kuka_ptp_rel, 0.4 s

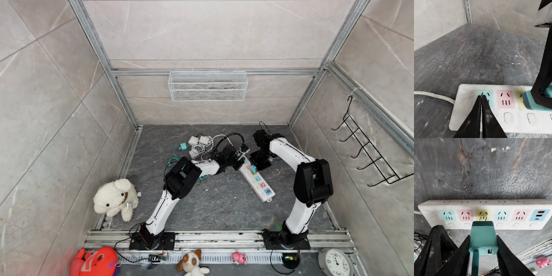R joints 13 106 82 -65 -5 76, 335 -213 95, -1 9 -100, -89 -45 -4, 41. L joints -45 133 87 14 14 9, 410 -160 66, 42 -75 -51, -87 -49 1, 0. Camera -112 57 897, 64 0 -77, 0 -100 0

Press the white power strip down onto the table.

R: PTP_REL {A1 0.02, A2 1.19, A3 0.16, A4 -0.24, A5 -0.33, A6 0.01}
R: GRIP(0.0)
L: PTP_REL {A1 0.17, A2 1.46, A3 0.38, A4 1.20, A5 0.90, A6 0.55}
